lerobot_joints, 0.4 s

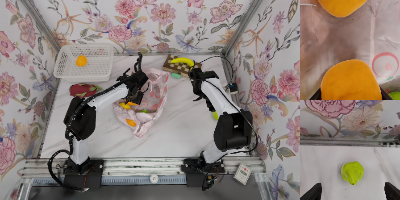R joints 8 96 77 -79 48 100, 286 -387 181, 1 -75 -66, -100 -3 2, 84. L joints -39 117 93 -56 -14 -20, 359 66 83, 28 8 -96, -28 -95 -16, 67. Camera -89 -37 931, 46 0 -89, -1 -100 -1
{"right_j1.pos": 8.4, "right_j2.pos": 96.0, "right_j3.pos": 76.7, "right_j4.pos": -78.8, "right_j5.pos": 48.1, "right_j6.pos": 99.8, "right_grip.pos": 89, "left_j1.pos": -39.1, "left_j2.pos": 117.1, "left_j3.pos": 93.2, "left_j4.pos": -55.6, "left_j5.pos": -13.5, "left_j6.pos": -19.7, "left_grip.pos": 71}

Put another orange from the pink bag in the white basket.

{"right_j1.pos": 15.8, "right_j2.pos": 89.9, "right_j3.pos": 81.5, "right_j4.pos": -82.5, "right_j5.pos": 44.5, "right_j6.pos": 97.0, "right_grip.pos": 74, "left_j1.pos": -44.2, "left_j2.pos": 109.3, "left_j3.pos": 87.5, "left_j4.pos": -54.7, "left_j5.pos": -12.4, "left_j6.pos": -36.3, "left_grip.pos": 66}
